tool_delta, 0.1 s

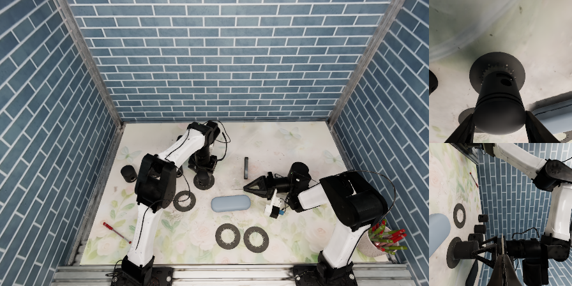R 116 730 391, -99 0 -10, 0 -100 1, 2. L -49 807 510, 0 100 -2, 96 0 -29, 56. Camera 889, 0 77 64, 100 0 0

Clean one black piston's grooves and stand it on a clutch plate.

R496499500500497500498 L499501498500500500459
